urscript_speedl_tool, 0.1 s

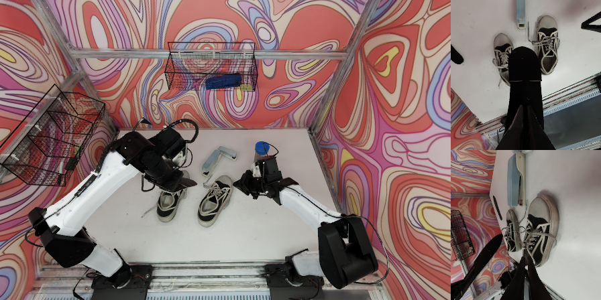R 45 737 419, -69 63 36, 56 77 -29, 3. L -177 606 346, 7 98 19, 90 2 -43, 6. Camera 873, 0 78 63, 100 0 0

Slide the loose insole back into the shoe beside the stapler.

speedl(in_tool([0.000, 0.000, 0.000, 0.00, 0.00, 0.00]), a=5) # right
rq_move(247) # right
speedl(in_tool([0.000, 0.000, 0.000, 0.00, 0.00, 0.00]), a=5) # left
rq_move(255) # left
